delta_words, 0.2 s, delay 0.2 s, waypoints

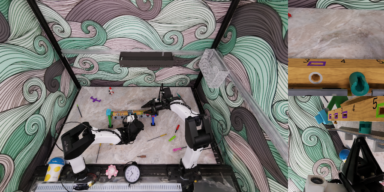R 5 697 476, -92 38 -1, 35 84 -42, 41. L -82 777 463, -6 36 93, 100 0 6, 5. Camera 896, 1 76 65, 100 -1 0

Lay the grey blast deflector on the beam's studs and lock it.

R near 1 tipaway 0 close 1 L down 6 away 8 cw 1 close 5
